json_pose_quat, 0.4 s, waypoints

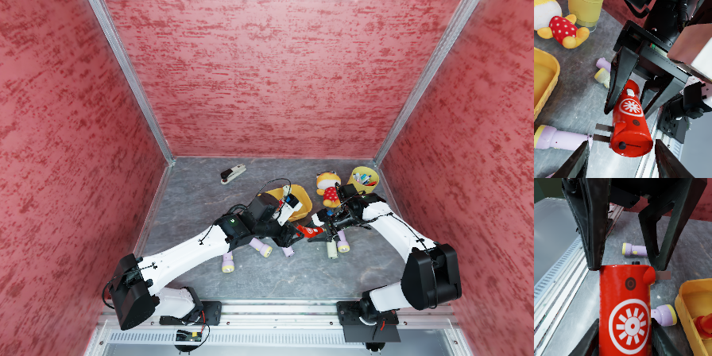R 209 -97 197, -19 88 -43, 97 23 4, 37. L 202 -45 236, 19 -79 -58, -79 -48 38, 54. Camera -114 61 901, 63 -2 -78, 0 -100 2
{"right": {"position": [0.209, -0.097, 0.197], "rotation": [0.408, -0.518, -0.669, -0.343], "gripper": 0.037}, "left": {"position": [0.202, -0.045, 0.236], "rotation": [0.361, 0.812, -0.363, 0.280], "gripper": 0.054}}

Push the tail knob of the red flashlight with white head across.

{"right": {"position": [0.212, -0.100, 0.191], "rotation": [0.397, -0.526, -0.673, -0.335], "gripper": 0.000}, "left": {"position": [0.199, -0.039, 0.236], "rotation": [0.442, 0.890, 0.054, 0.100]}}
